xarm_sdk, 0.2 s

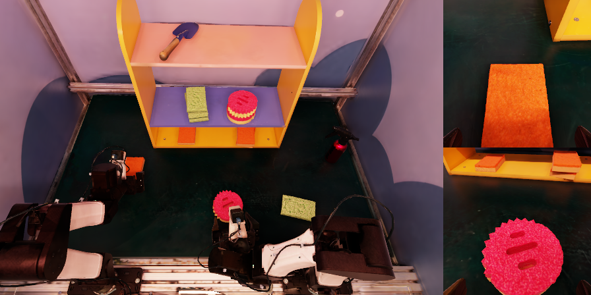R 170 -58 60, 91 16 -38, 17 -99 -1, 97. L 335 303 45, 79 -1 -61, -1 -100 0, 97. Camera -104 -4 857, 57 -2 -82, 0 -100 3
right.set_servo_cartesian([170.2, -57.9, 60.1, -178.3, -67.6, 8.3])
right.set_gripper_position(844)
left.set_servo_cartesian([334.8, 303.2, 44.6, 179.7, -52.3, -0.3])
left.set_gripper_position(846)

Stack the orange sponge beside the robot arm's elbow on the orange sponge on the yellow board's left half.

right.set_servo_cartesian([170.2, -58.1, 60.0, -178.4, -67.6, 8.4])
right.set_gripper_position(850)
left.set_servo_cartesian([333.3, 303.3, 46.7, 180.3, -56.3, -0.8])
left.set_gripper_position(850)
